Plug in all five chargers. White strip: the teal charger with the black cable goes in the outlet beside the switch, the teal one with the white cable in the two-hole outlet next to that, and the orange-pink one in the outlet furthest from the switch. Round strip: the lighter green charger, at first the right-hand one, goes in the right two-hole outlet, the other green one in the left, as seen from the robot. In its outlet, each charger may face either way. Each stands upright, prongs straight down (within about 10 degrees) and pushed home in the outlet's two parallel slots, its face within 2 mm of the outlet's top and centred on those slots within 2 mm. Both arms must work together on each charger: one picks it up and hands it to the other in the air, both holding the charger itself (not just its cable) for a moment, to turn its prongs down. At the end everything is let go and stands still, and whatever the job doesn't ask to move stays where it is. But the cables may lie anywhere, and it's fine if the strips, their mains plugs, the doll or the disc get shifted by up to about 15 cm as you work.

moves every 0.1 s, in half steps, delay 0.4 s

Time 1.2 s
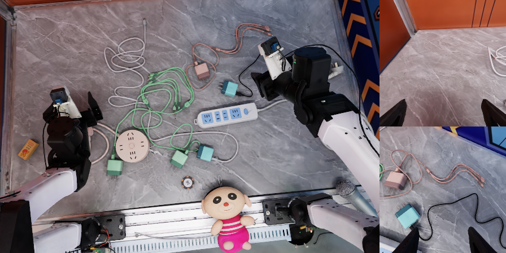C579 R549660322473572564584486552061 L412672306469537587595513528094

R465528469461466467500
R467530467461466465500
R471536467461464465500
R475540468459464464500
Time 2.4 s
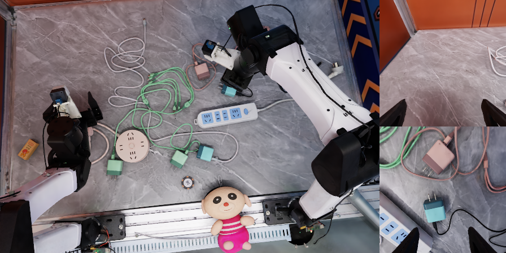C579 R529669321488598516546491588061 L412672306469537587595513528094

R504522478479484484500
R504524476479484484500
R504518474481486486500
R506512474485490489500
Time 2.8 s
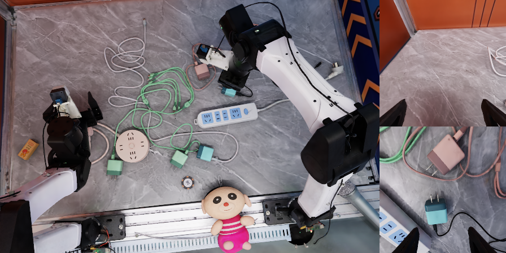C579 R529672321493599510540494592061 L412672306469537587595513528094

R506506476489492491500
R506502478491494493500
R506502480491494493500
R504504480491496493500
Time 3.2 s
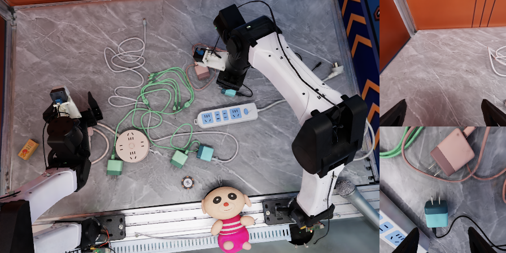C579 R528675321497600505534497594061 L412672306469537587595513528094

R503504484492496495500
R503504488494498497500
R504502494
R502502498
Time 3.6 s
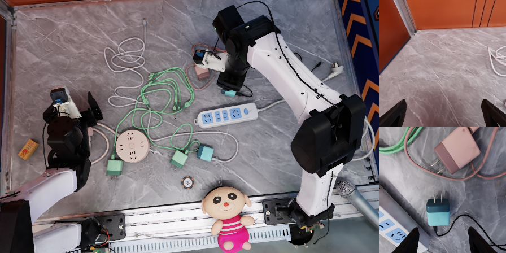C579 R529675320499600503532498595061 L412672306469537587595513528094

hold
hold
hold
hold
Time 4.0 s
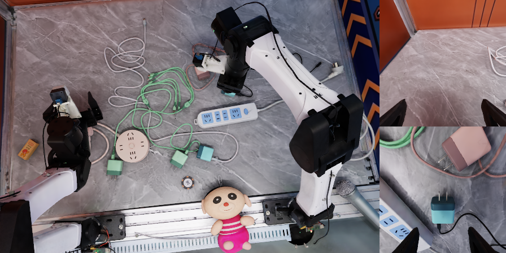C579 R529675318500600500531500595061 L412672306469537587595513528094

R500522500
R500538500
R502552498
R502540500
R500536504
R497530506
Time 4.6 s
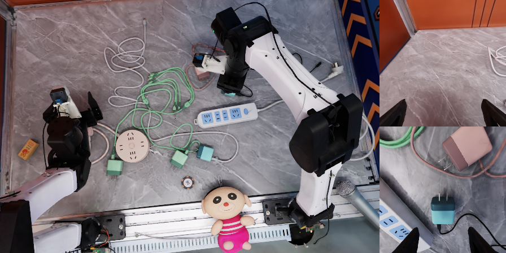C579 R529676318500600500531500595061 L412672306469537587595513528094

R500532502
R500532500
R500530500500502500500
R500528500
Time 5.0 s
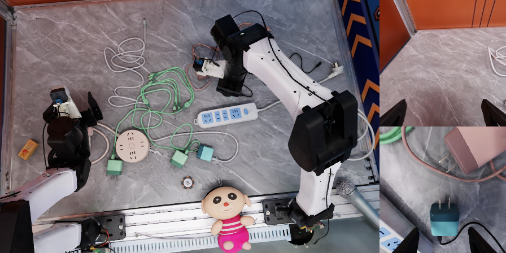C579 R529682318501600500531500595061 L412672306469537587595513528094

R502528500
R502526498
R502520498
R502514498
